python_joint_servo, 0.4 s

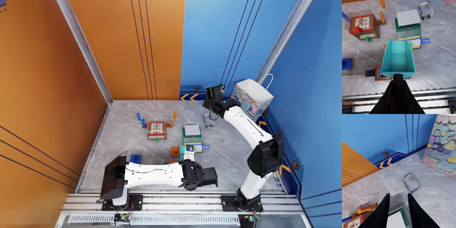R joints 22 104 98 -39 23 39, 483 -180 262, 76 -12 -64, -34 -91 -23, 35. L joints -83 99 82 -65 -39 -74, 145 -19 169, 64 -2 -77, -9 -99 -5, 18. Camera -124 54 879, 64 1 -76, 1 -100 0
right.servo_j([0.392, 1.813, 1.708, -0.678, 0.407, 0.678])
right.gripper.move(0.035)
left.servo_j([-1.452, 1.722, 1.428, -1.140, -0.676, -1.293])
left.gripper.move(0.018)

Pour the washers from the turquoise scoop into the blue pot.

right.gripper.move(0.036)
left.servo_j([-1.213, 1.926, 1.559, -0.753, -0.827, -1.007])
left.gripper.move(0.000)
